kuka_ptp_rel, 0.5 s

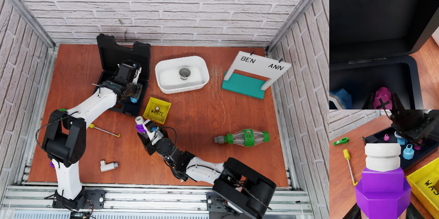R joints 57 100 34 44 10 12, 267 50 95, 64 67 -38, 67 -73 -13, 46. L joints -22 124 88 -23 -2 -3, 490 111 41, 48 -16 -86, -32 -95 0, 21. Camera 67 -30 911, 34 0 -94, 2 -100 1

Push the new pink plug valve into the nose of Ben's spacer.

R: GRIP(0.8)
L: PTP_REL {A1 -0.14, A2 -3.63, A3 5.59, A4 -11.63, A5 0.75, A6 -0.53}
L: GRIP(0.0)
